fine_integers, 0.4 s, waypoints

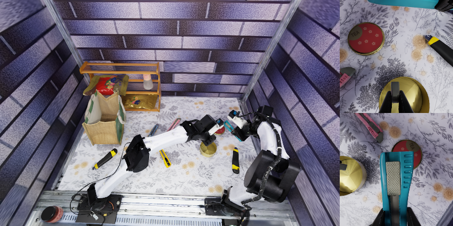R 335 -377 154, 44 26 -86, 64 -76 10, 26. L 322 -259 109, 31 -59 -74, -87 -49 3, 10. Camera -115 -42 849, 63 3 -77, 3 -100 0
33472,-37717,15382,-27504,-10468,-7985,2649,32212,-25873,10949,22671,-13182,8474,981

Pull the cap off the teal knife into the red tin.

33450,-37721,15372,-27507,-10462,-7971,1,31908,-25057,9735,23062,-13637,8041,0
